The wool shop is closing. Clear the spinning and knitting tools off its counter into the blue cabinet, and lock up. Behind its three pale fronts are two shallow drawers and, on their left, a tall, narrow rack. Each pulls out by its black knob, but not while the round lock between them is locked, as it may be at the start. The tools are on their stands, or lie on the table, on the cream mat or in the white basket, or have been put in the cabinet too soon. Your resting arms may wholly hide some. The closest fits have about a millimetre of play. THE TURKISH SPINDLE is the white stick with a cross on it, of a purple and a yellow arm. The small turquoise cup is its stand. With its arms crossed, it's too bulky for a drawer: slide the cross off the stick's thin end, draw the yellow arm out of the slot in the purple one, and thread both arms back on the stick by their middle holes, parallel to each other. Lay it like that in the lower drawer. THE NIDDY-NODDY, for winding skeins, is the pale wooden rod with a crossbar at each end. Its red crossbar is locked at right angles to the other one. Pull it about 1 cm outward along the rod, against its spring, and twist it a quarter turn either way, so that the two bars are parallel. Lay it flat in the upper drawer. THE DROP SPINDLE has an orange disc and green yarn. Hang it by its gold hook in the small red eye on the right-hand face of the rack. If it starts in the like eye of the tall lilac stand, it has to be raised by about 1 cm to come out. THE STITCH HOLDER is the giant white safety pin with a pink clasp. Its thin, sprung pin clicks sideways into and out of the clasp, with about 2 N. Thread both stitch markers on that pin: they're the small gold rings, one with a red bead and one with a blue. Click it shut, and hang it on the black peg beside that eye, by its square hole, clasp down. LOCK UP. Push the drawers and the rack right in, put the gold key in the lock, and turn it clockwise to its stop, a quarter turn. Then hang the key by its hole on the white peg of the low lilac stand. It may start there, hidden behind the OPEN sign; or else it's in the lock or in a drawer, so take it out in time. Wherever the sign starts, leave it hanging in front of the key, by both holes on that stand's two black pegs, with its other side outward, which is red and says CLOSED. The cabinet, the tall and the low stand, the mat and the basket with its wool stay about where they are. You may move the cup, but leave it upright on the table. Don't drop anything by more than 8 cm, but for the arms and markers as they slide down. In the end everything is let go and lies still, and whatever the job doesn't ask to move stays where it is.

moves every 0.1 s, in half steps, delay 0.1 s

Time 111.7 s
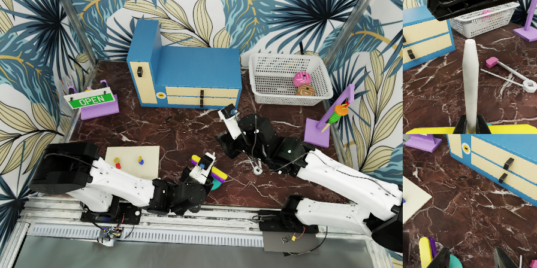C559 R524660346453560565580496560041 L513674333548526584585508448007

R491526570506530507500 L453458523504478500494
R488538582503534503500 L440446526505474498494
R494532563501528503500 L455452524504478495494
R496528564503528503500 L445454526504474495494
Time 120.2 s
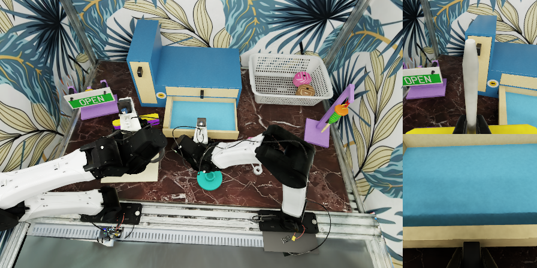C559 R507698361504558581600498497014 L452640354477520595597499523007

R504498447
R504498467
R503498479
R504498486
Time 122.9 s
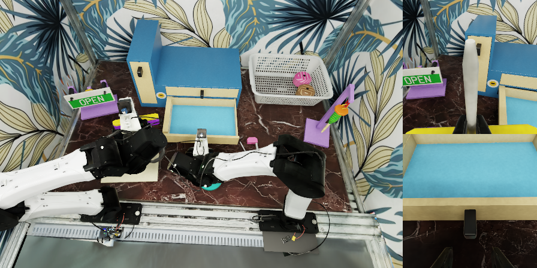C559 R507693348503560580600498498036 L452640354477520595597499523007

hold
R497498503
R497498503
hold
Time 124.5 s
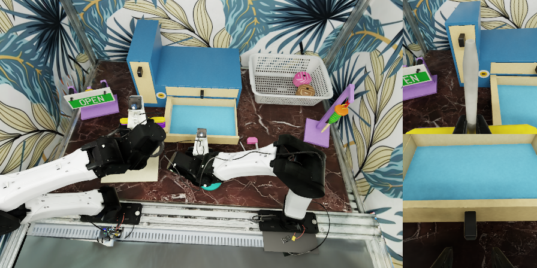C559 R507692348503559581600498497036 L459645358489531594599511508007

L560526528473542532494
L561518529475542528494
L561506531478542525494
L561502531479542523494
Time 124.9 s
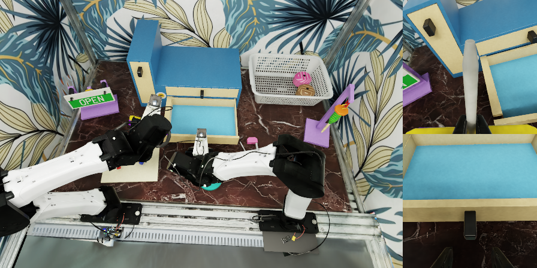C559 R507692348503559580600498497036 L466652363498545589595530487007

L559506530479542523494
L557508529476540524494
L555510529476540524494
L553512528475540526494
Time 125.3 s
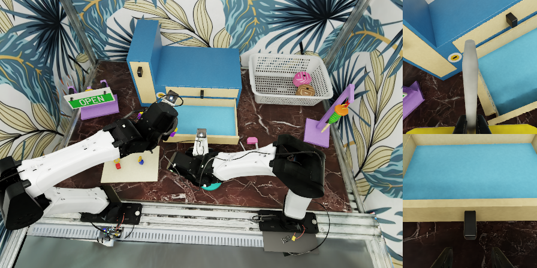C559 R507692348503559580600498497036 L474656369505557582585540467007

L550516526473540527494
L548516525472540529494
L546518525472540529494
L545518522472540529494
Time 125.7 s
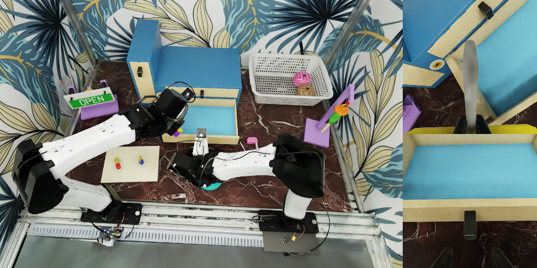C559 R507692348503559580600498497036 L483661375508570571571546447007

L541522520470540528494
L539522520469538530494
L537522521469538530494
L536522518468538532494
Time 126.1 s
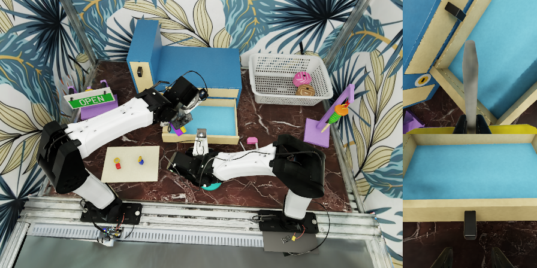C559 R507692348503559580600498497036 L491666380508581559553547429007

L532524516467538531494
L528526515466538533494
L526528511464538532494
L526528511466538533494
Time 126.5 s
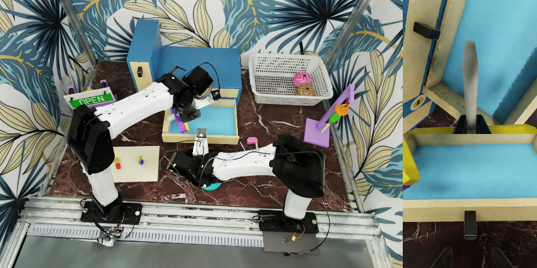C559 R507692348503559580600498497036 L499670385504589546532542415007

L527526512464536532494
L528528517470534528494
L524528515475528522494
L512524503479522517494
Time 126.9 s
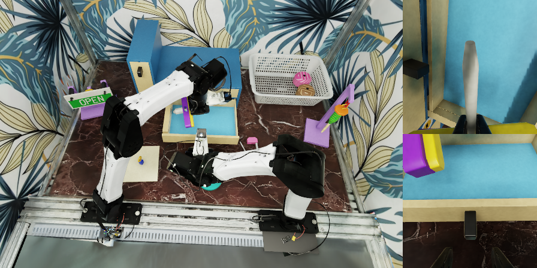C559 R507692348503559580600498497036 L507675391499593536513536407007

L502524496481516513494
L499524493483512510494
L497528492483508508494
L496528494485506509494
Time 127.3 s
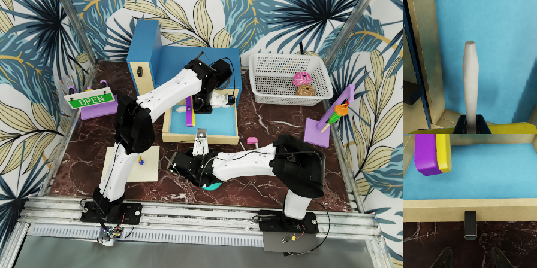C559 R507692348503559580600498497036 L509679392496595531504531405007

L497522497489504506494
L495518496489502504494
L493516495490502502494
L493516495490500502494
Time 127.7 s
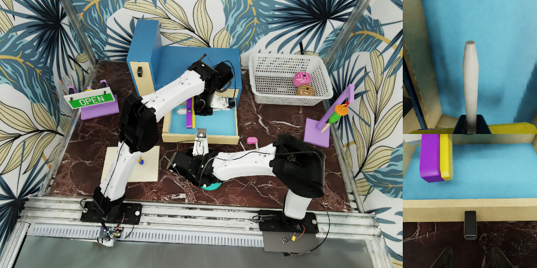C559 R507692348503559580600498497036 L509682392494596529502529404007

L493520495490500502494
L493518495490500502494
L493516495492500503494
L493512495492500503494
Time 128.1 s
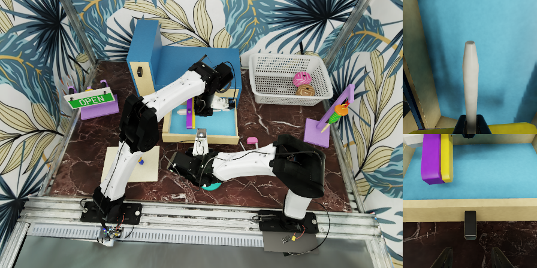C559 R507692348503559580600498497036 L509683392493596528502528404007

L493512495493500501494
L493512495493500501494
L493510495493500501494
L493510495493500501494
L493508495495500502494
L495504496
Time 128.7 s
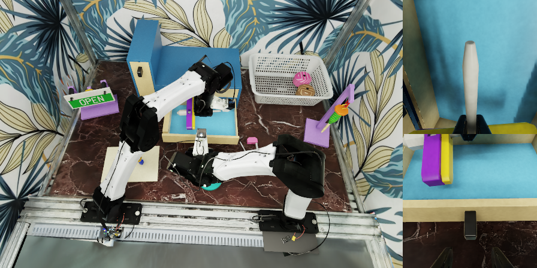C559 R507692348503559580600498497036 L509685392493596526502526403007

L497500497
hold
hold
hold
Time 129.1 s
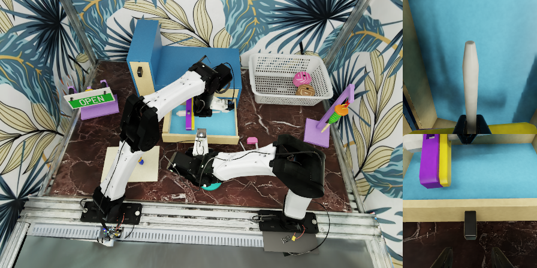C559 R507692348503559580600498497036 L509685391493597525501525403007

hold
L505506504
L507512510503500497494
L505528509
L502540510
L499544508503498499494
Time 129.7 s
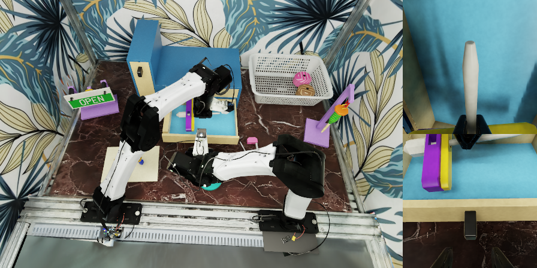C559 R507692348503559580600498497036 L508690391491597523501523403007

L500536509
L504524511504498495494
L503520508504500495494
L506508511507500494494
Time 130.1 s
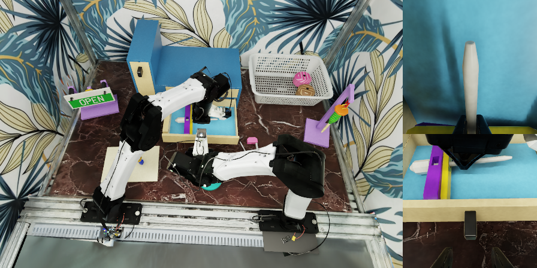C559 R507692348503559580600498497036 L507696390490597522501522403007

L505508509506500496494
L506500507504500495494
L504498506
L504498506
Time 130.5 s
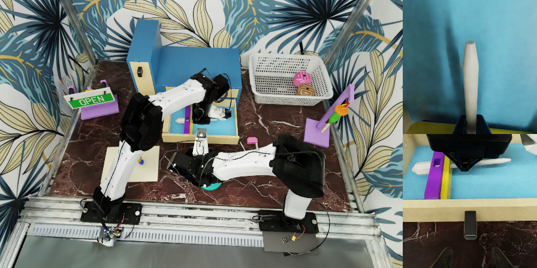C559 R507692348503559580600498497036 L507697390490597522501523403007

L504498506
L503498503503498497524
L501498503503498497524
L498490499500498500519
L496476494
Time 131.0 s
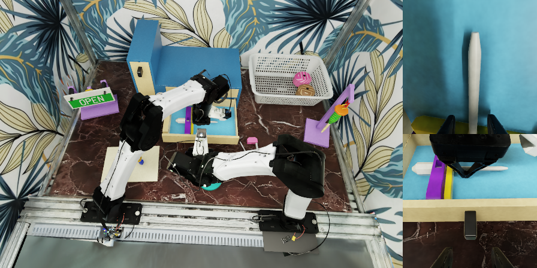C559 R507692348503559580600498497036 L507699391491597523501523403030

L497452492
L498430490
L504404495506500496500
L506390496510500493500
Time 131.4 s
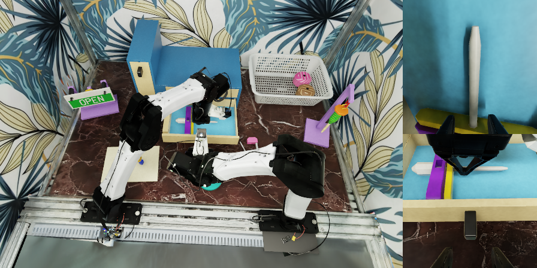C559 R507692348503559580600498497036 L508694391491597523501524403030

L503396493510500493500
L500402491510498493500
L498426490507498494500
L496448489
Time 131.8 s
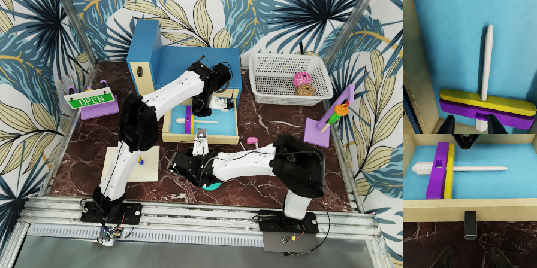C559 R507692348503559580600498498036 L508683392494596527502527404030

L496462489
L500466491
L501466492
L501466494
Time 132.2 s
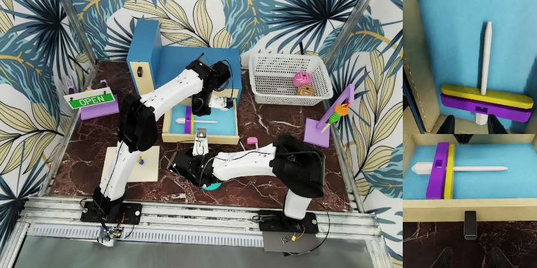C559 R507692348503559580600498498036 L508682392494596526502526404030

L502468495
L502476496
L501486498
hold
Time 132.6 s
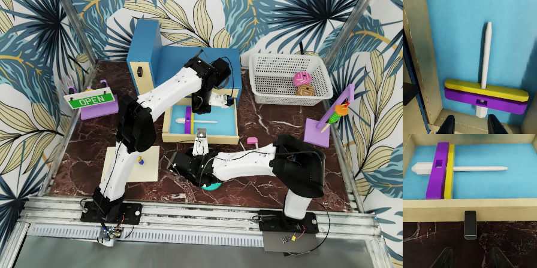C559 R507692348503559580600498498036 L508678391496596528503528404030

L500504500
L500506500
L502506501
L502506501
L502506501
L502506501
L502504501
L502504501
L502504501
L487506499494504499500
L473506497490506498500
L444506493484508497500
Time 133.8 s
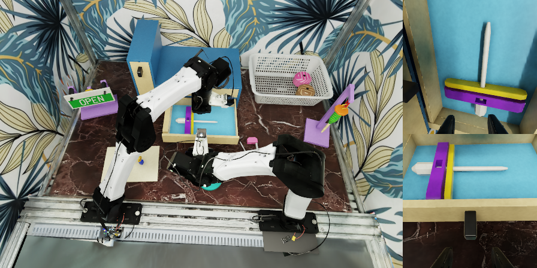C559 R507692348503559580600498498036 L508678390495596527502527404030

L419500491480512496500
L424490495484512493500
R497500503501500503500 L426486489487514490500
R492500508502500505500 L430492480485518489500
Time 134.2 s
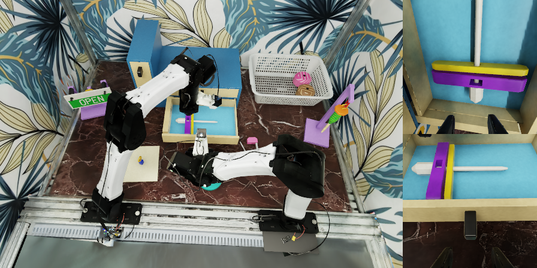C559 R507692348503559580600498498036 L494679390496598519501519402030

R489498510503500508500 L424500473481520489500
R490506518 L423500472481518487506
R495514526 L422500468482518486506
R499522532 L426502461481520483500
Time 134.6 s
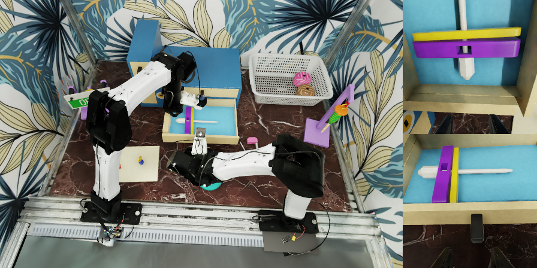C559 R505692350501558582600501498036 L481680386500600510497510401035

R501526538 L431500454483522479500
R501526538 L433502449486522478500
R503526538499498497500 L437504444486522478500
R499520541502498501500 L441506439487522475508
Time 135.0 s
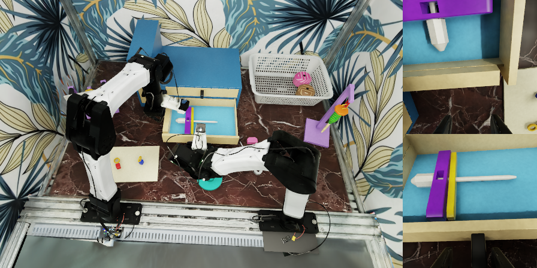C559 R505695357502557582600501496036 L468681379507600501491502400035

R496514544504496502500 L448510435488520473508
R493504550507496505500 L449512432489520471500
R495500561508498506500 L457512429491520470500
R496498568513498506500 L461512426495520467500
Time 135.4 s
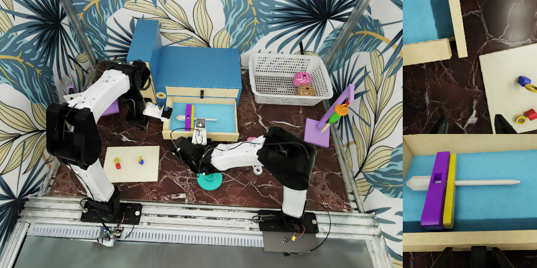C559 R505696364502556583600501497036 L458682369517598496486498401043

R496496573514498504500 L465514421497520468500
R497494582516498503500 L470516419499520467500
R495492590518498504500 L475520419501520468500
R492488584518498504500 L482520427500518470500
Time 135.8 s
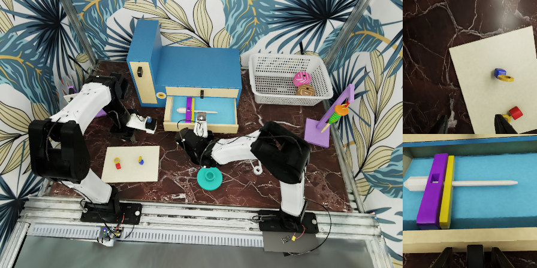C559 R507698375503551586600500496036 L450685357528596493481499402043

R494486589519496502500 L492516440501516474500
R495486592519496502500 L499512452502514477500
R493486580518496504500 L504508462502512481500
R496490583517496501500 L506504472501508483500
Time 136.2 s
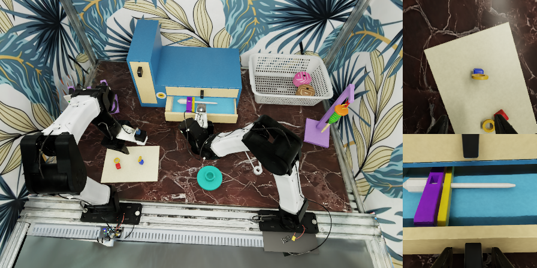C559 R507699388505544589600498496036 L447687350535594493476502403043

R497494586515496500500 L510502482499506487500
R495492585515496500500 L511502485497504488500
R498492580513496501500 L511502485496502489500
R496488564510496502500 L511502485495502491500
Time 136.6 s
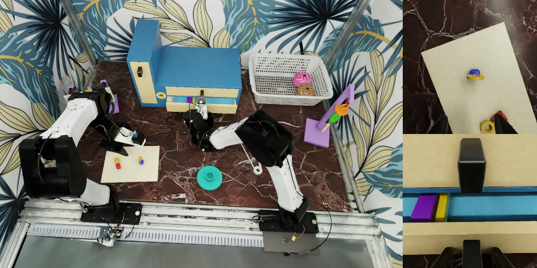C559 R508700400506540592600496496036 L447687349536593494474504404043

R494486554509496504500 L511502485495500491500
R492488547507496505500 L508500486495500491500
R494488543506496507500 L507500490496500494500
R492488538506496507500 L503498493
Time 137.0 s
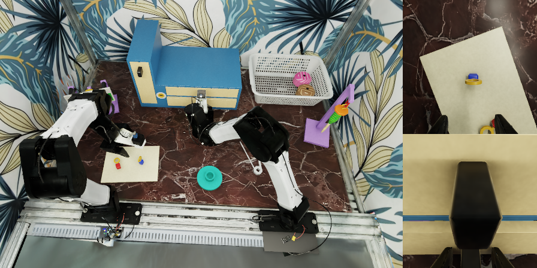C559 R508700407506538592600494496036 L448687348540592493474504404043

R493488532504496506500 L503498493
R493488525504498506500 L501498494
R493488525505498509500 L500500496
R495486515507498510500
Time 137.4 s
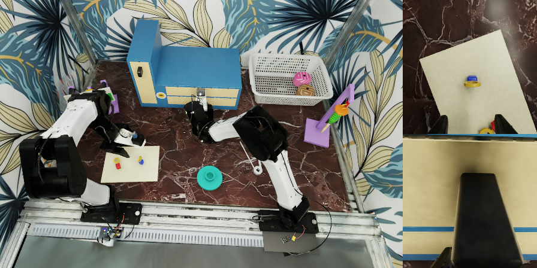C559 R508700407506539592600493496036 L448687348540591492474503404043

R497484507507498510500
R500488480503498508500
R502490455498498504500
R514492429488496501500
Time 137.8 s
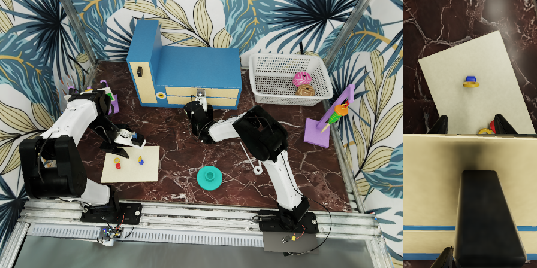C559 R509702406507540591600491496036 L448687347540591492474503404043

R517478416481494503500
R512464433484496506500
R527470440478498510500
R543488436467498510500
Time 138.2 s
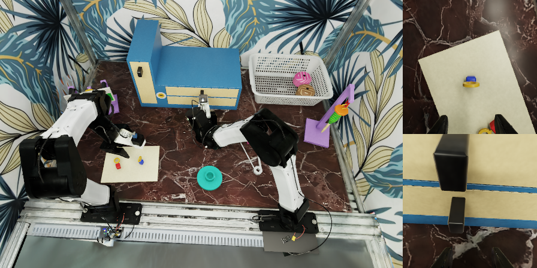C559 R512699396506547588599490499036 L448687347540591492474503404043

R548502436466498507500
R553500434462498507500
R561500435457500507500
R560504439460500506500
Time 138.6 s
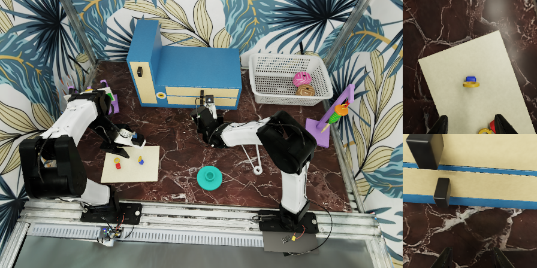C559 R519697387504561579600490502036 L448687347540591492474503404043

R564504434458500506495
R565508428456500507494
R558510432458500506500
R562506429456500505500
